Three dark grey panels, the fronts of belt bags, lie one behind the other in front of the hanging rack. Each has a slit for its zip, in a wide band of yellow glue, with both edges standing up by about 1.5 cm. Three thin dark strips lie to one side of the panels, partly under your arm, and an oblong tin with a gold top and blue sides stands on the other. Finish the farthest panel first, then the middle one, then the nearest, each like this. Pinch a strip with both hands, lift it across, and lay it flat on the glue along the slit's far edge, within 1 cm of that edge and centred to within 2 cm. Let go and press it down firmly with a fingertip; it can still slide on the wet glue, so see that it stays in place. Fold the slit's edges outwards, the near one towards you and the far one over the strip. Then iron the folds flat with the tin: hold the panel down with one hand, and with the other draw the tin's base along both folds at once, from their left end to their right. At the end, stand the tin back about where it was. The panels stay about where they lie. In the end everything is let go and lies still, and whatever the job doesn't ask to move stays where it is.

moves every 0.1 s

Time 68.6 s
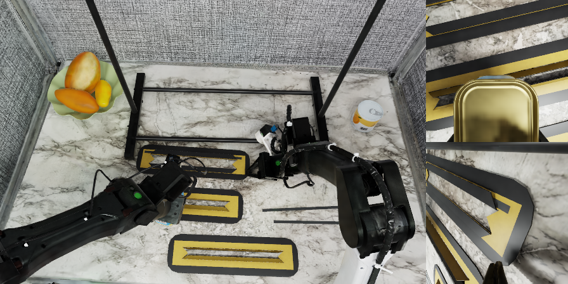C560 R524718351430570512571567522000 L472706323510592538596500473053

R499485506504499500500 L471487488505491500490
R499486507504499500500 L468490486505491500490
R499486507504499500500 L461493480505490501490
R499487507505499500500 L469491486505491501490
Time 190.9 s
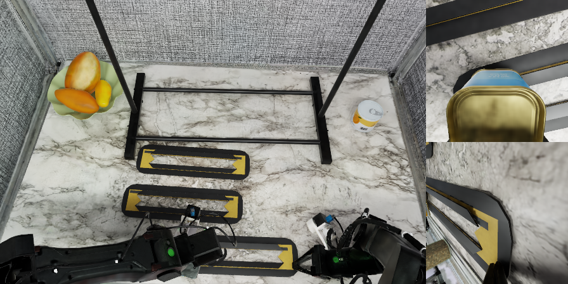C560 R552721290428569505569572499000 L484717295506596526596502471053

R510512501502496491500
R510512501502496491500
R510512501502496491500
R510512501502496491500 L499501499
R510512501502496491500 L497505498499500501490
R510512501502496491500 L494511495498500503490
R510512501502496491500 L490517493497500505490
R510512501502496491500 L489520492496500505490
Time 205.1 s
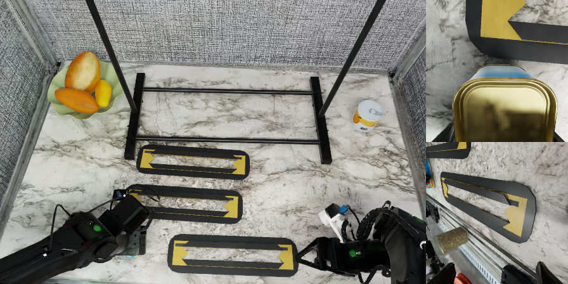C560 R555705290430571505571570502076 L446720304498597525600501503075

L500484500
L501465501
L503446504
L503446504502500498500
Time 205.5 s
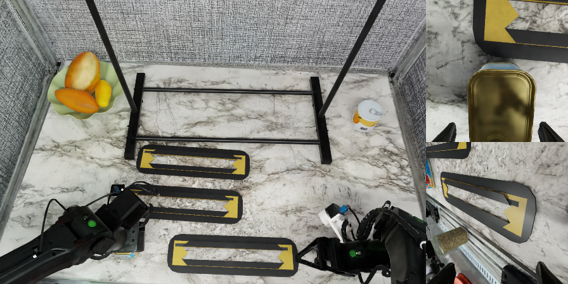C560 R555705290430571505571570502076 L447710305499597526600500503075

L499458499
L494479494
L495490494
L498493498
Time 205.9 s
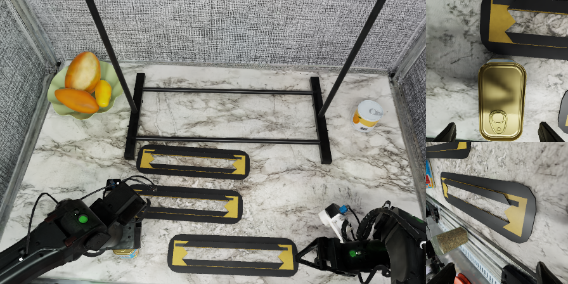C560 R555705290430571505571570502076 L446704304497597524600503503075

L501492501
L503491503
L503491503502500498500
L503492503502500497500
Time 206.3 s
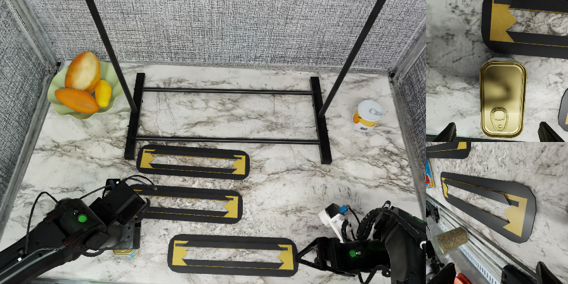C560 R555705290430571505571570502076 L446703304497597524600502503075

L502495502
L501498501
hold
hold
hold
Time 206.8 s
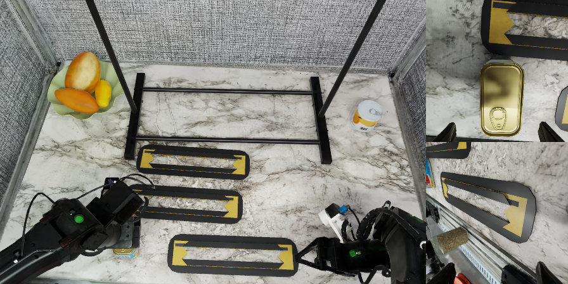C560 R555705290430571505571570502076 L446702304498597525600501503075

hold
hold
hold
hold
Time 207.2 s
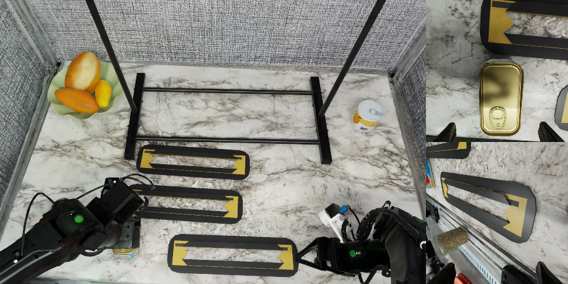C560 R555705290430571505571570502076 L446702304498597525600501503075

hold
hold
hold
hold
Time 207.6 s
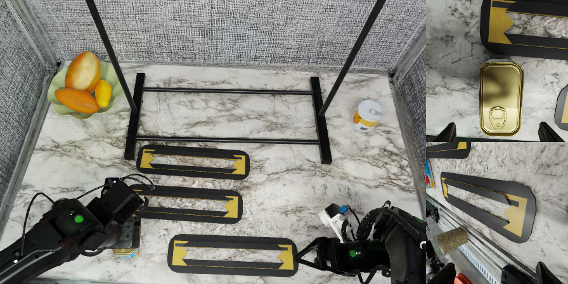C560 R555705290430571505571570502076 L446702304499597525600501503075

hold
hold
hold
hold
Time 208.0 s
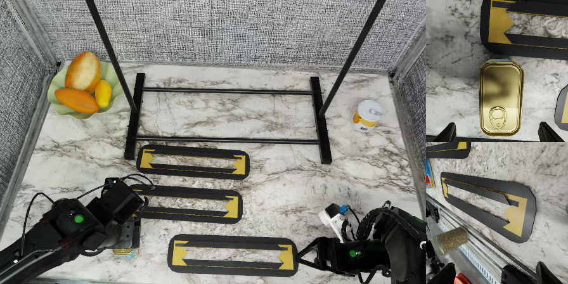C560 R555705290430571505571570502076 L446702304499597525600501503075

done
